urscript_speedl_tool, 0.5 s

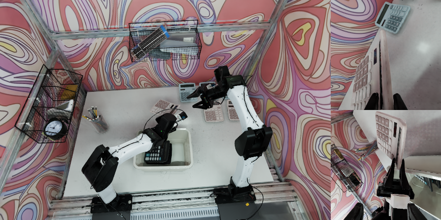R 115 705 526, -81 58 6, 50 74 -45, 47. L -2 818 509, 17 50 85, 51 69 -51, 16. Camera 997, -2 83 56, 100 2 0

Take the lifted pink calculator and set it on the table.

speedl(in_tool([0.000, 0.000, 0.000, 0.00, 0.00, 0.00]), a=5) # right
rq_move(130) # right
speedl(in_tool([0.019, 0.026, -0.016, -0.04, 0.13, 0.09]), a=5) # left
rq_move(255) # left
